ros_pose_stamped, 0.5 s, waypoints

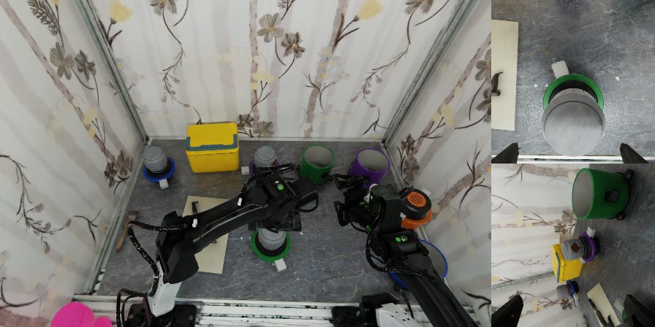R 310 -220 247, 86 32 -41, -38 -17 -91, 98. L 225 -26 189, 20 0 -98, 1 -100 0, 99. Camera -133 39 920, 63 2 -77, 2 -100 -1
right_pose: {position: {x: 0.3102, y: -0.2202, z: 0.2468}, orientation: {x: -0.695, y: 0.471, z: -0.316, w: 0.441}}
right_gripper: {position: 0.0980}
left_pose: {position: {x: 0.2253, y: -0.0255, z: 0.1895}, orientation: {x: -0.995, y: -0.002, z: -0.100, w: 0.001}}
left_gripper: {position: 0.0988}

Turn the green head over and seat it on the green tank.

right_pose: {position: {x: 0.3102, y: -0.2202, z: 0.2468}, orientation: {x: -0.696, y: 0.470, z: -0.317, w: 0.441}}
right_gripper: {position: 0.0992}
left_pose: {position: {x: 0.2301, y: -0.0301, z: 0.1302}, orientation: {x: -0.994, y: -0.003, z: -0.106, w: -0.003}}
left_gripper: {position: 0.0992}
